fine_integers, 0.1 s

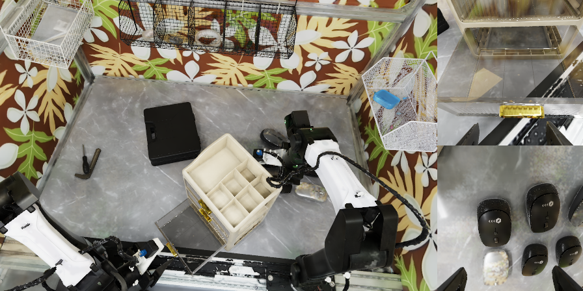R 306 -245 124, 18 1 -98, 98 -10 17, 79. L 32 104 68, 64 -59 -49, -69 -72 -2, 66. Camera -91 -46 887, 52 2 -86, 9 -100 3
30642,-24482,12424,22442,20299,2141,7946,3241,10448,6801,22636,-9226,13291,6564

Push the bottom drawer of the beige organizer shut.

30420,-24882,15010,22471,20466,1769,8044,3801,8542,6800,22460,-9357,12966,6636
